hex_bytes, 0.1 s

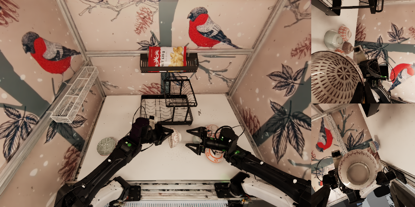R 166 651 323, -94 16 31, 3 92 -39, 88. L 69 596 333, 89 30 35, 27 -95 13, 4. Camera 855, -1 75 66, 100 2 0

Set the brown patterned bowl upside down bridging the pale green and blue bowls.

7FF7FB80180C8017F508E8078067FF800800800FFF
